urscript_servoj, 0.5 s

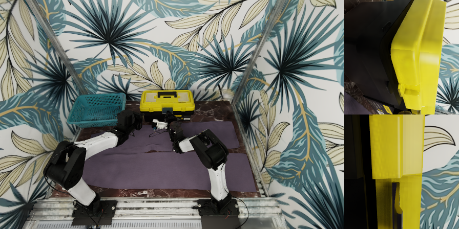R joints 33 117 55 63 22 -91, 484 -56 168, 98 21 0, 0 1 100, 6. L joints -25 97 57 18 -5 -92, 461 102 178, 87 -32 -38, 36 -13 92, 0. Camera -120 -61 891, 63 -2 -77, -1 -100 1
servoj([0.5825, 2.0443, 0.9660, 1.0926, 0.3759, -1.5936]) # right
rq_move(239) # right
servoj([-0.4415, 1.6896, 0.9913, 0.3161, -0.0887, -1.5988]) # left
rq_move(255) # left

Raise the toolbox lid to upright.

servoj([0.5826, 1.9843, 1.0010, 1.0046, 0.3756, -1.6013]) # right
rq_move(255) # right
servoj([-0.4418, 1.6896, 0.9913, 0.3183, -0.0890, -1.5990]) # left
